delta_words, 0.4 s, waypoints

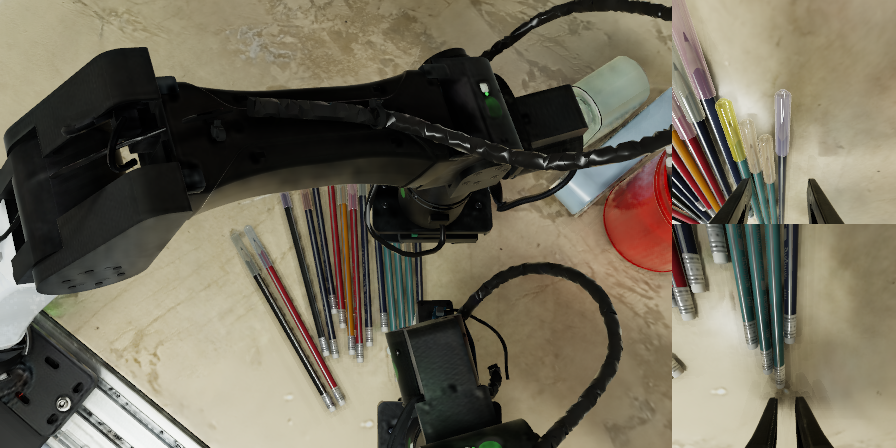R 86 734 -21, -2 100 9, 100 2 1, 15. L 84 720 168, -1 100 -9, 100 1 1, 39. Camera 756, 0 97 23, 100 0 0

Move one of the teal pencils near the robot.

R left 2 down 7 away 31 tipaway 1 ccw 1 close 1 L right 1 up 1 away 1 tipaway 0 close 1
